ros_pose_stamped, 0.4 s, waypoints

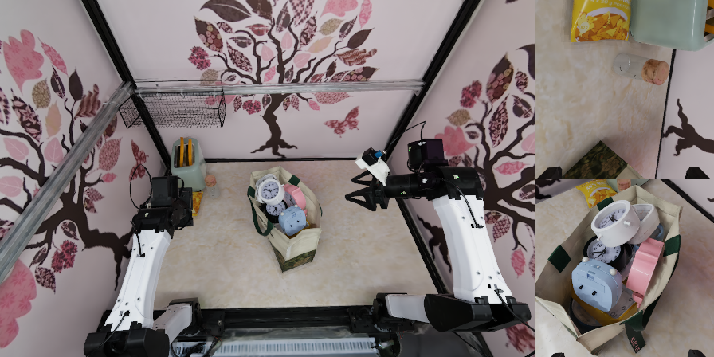R 267 -187 379, 38 73 -57, 86 -51 -7, 70. L 311 324 253, 67 6 -74, 74 0 67, 70. Camera -116 60 891, 64 -1 -77, -2 -100 -1
right_pose: {position: {x: 0.2673, y: -0.1870, z: 0.3786}, orientation: {x: -0.779, y: -0.425, z: -0.384, w: 0.256}}
right_gripper: {position: 0.0698}
left_pose: {position: {x: 0.3110, y: 0.3241, z: 0.2528}, orientation: {x: 0.652, y: 0.668, z: 0.274, w: 0.231}}
left_gripper: {position: 0.0704}

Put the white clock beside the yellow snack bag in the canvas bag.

right_pose: {position: {x: 0.2674, y: -0.1870, z: 0.3788}, orientation: {x: -0.779, y: -0.425, z: -0.384, w: 0.256}}
right_gripper: {position: 0.0696}
left_pose: {position: {x: 0.3165, y: 0.3316, z: 0.2497}, orientation: {x: 0.647, y: 0.667, z: 0.272, w: 0.252}}
left_gripper: {position: 0.0699}
